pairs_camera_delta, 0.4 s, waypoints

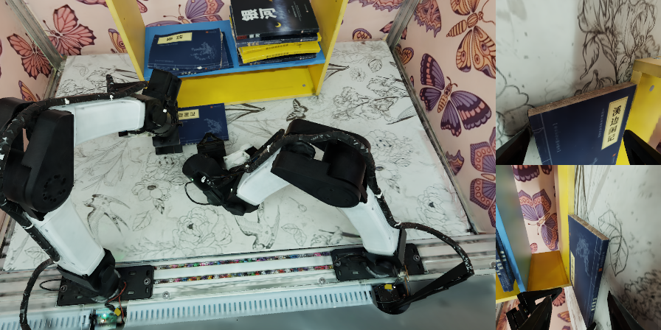R -98 -56 797, -19 -67 72, 8 72 69, 54. L -211 -94 827, -6 5 100, -12 -99 4, 93. Camera 710, 0 -49 -87

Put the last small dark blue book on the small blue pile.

R: position x=-21 y=-6 z=+7 rotation rx=-0.2 ry=+0.0 rz=-0.2 grip=-1 | L: position x=-3 y=-4 z=+2 rotation rx=-0.6 ry=+0.7 rz=+0.8 grip=+1
